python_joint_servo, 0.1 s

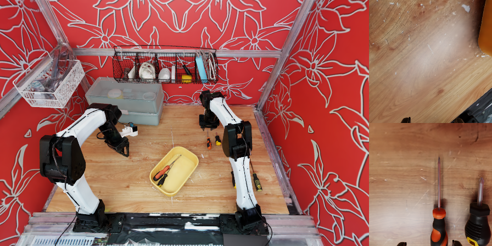R joints 17 137 129 -77 1 17, 466 -181 88, 9 -1 -100, -3 -100 1, 36. L joints -5 101 84 -83 17 32, 272 234 135, -21 -27 -94, -55 -76 34, 35. Camera -158 -47 850, 66 0 -75, 1 -100 1
right.servo_j([0.303, 2.388, 2.245, -1.348, 0.016, 0.301])
right.gripper.move(0.036)
left.servo_j([-0.084, 1.764, 1.460, -1.451, 0.298, 0.564])
left.gripper.move(0.035)

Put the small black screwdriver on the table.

right.servo_j([0.370, 2.269, 2.189, -1.421, -0.001, 0.440])
right.gripper.move(0.037)
